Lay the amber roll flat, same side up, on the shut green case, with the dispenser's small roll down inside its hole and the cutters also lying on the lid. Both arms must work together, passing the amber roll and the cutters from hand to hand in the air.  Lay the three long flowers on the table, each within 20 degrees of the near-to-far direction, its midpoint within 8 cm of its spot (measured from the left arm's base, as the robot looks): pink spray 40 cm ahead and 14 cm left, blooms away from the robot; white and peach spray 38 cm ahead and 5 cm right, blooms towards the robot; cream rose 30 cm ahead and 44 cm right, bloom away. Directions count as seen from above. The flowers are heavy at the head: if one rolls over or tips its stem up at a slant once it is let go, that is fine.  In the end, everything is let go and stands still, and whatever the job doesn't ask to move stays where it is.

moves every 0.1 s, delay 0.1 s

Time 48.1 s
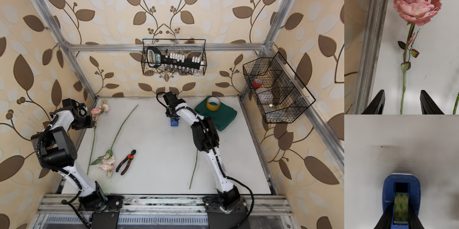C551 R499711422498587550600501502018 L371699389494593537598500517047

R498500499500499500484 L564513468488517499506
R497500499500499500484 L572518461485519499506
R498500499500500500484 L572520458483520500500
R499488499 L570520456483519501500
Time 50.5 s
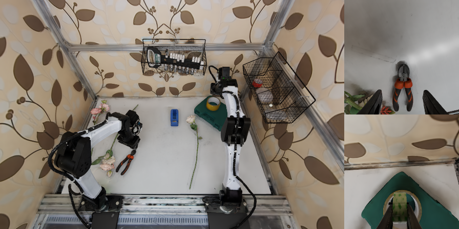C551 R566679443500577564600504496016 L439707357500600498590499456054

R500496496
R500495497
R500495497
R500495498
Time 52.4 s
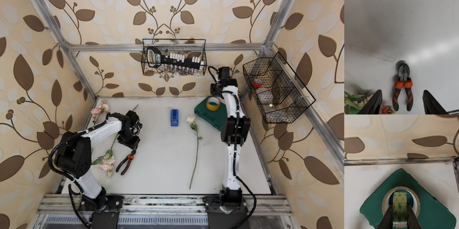C551 R566679441501578562600501497016 L439708357500600498590499456054

R500504501
R500504501
R500504501
R501511498 L500514496
R502517496 L499529492
R502533495 L499538493
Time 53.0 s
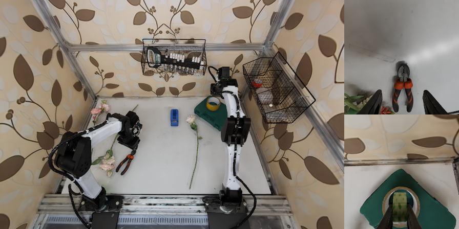C551 R566680440501579562600501497016 L438710356499600497590499456054

R502538500 L502537501
R502534505504501500490 L505529509503501499500
R502527509505501500490 L505526509
R502514510506500500490 L504517507
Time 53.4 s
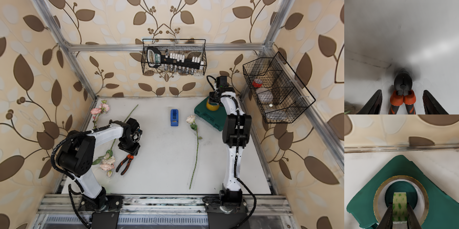C551 R566694437501581558600501497016 L437720353499600497590499456054

R502509509505500500490 L503510505
R502505506504500500490 L503506503
R502503504 L502506501
R502502502 L501506500
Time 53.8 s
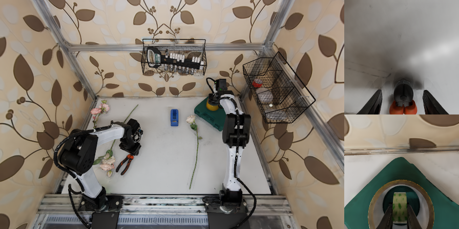C551 R566697439501579562600502497016 L438722355500600498590499456054

R502501501 L501505499
R502501500 L500503500
R502502499
R502502499
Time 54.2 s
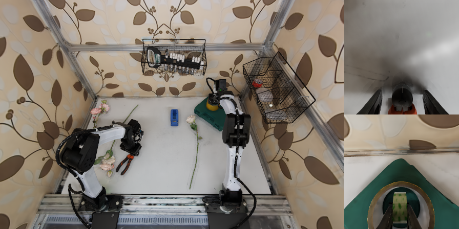C551 R566697440501578563600502497016 L438723354500600497589499455054

R502501499
hold
hold
R500499500500500500514 L500500501501500500460
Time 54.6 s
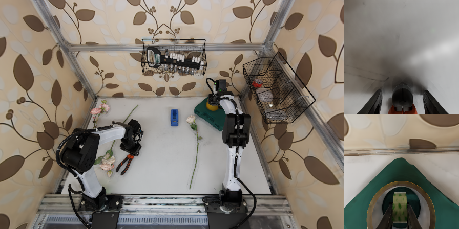C551 R566698440501578563600502497016 L438724355499600497589499455054

R500499500500500500510 L500500500501500500460
R500499500500500500508 L500500500501500500463
L500500500500500500475
L500500500500500500475
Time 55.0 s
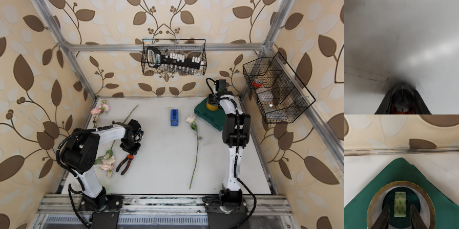C551 R566698440501578563600502497026 L438724355499600497589499455025

L500500500500500500475
hold
R500487498 L500488500
R500476496 L500476500
R498455491 L505456501500494500490
R497438488 L510438503501489499490
R480447469501495503512 L523437504501472499490
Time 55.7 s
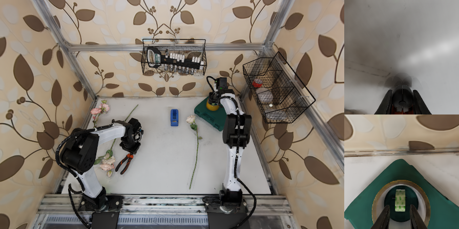C551 R566691439501578563600501497025 L439719355499600497590500456025

R465467449500491505512 L532446501500456499490
R449493433497487507519 L537459496497444500490
R438505436498484509512 L538468495494437500490
R437508444499483510517 L535474497493436500490
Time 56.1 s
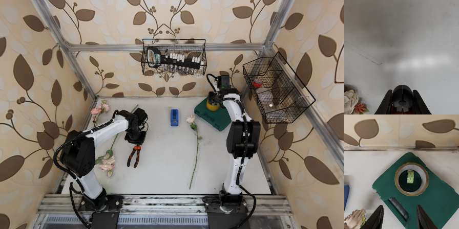C551 R557678421494577563600505504046 L452703360502600503599499489025

R440507446500484510511 L533476498494436500490
R442503445500485509515 L527477496494443500490
R442502443500485508509 L523479495495450500490
R442502442500486506511 L511486493495465500490
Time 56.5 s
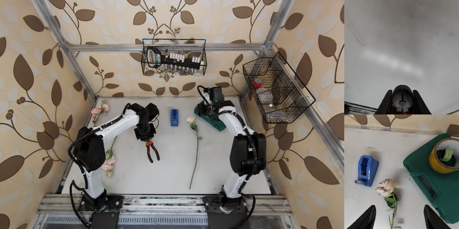C551 R539679401477577559597512522066 L464696364501600502591498542025

R444504440499487505506 L503492491495478501490
R446507439498487503507 L497495491495487501490
R449508439498488501500 L498495493496493500490
R451509439499489498500 L500495495497495500490
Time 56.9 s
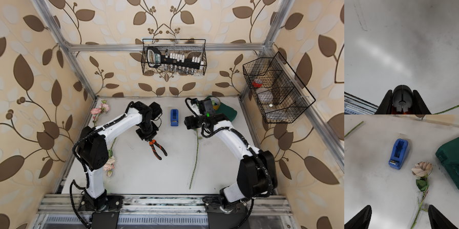C551 R520678380464575555591515539076 L466695363500600501579500561025

R453510438499490496500 L501494496497497499490
R456511438500492495500 L501495497498498499490
R459512439500493493500 L500497497
R463515441500494492500 L499499497
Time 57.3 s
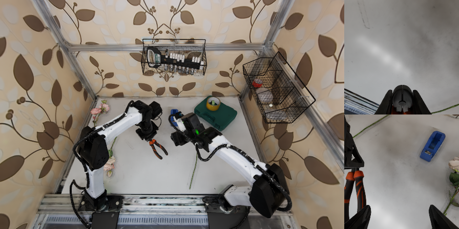C551 R502677357455574549582513556077 L466694363500600499577500563025

R466515444500496491500
R475516454501498490500
R482515463502500490500
R494513483502504491500
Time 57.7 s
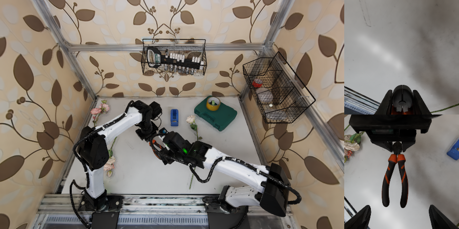C551 R487677337452575545574507567077 L466694362500600498577501564025

R501513497501506493500
R504511505500506494500
R504510506499505495500
R502510504499504496500
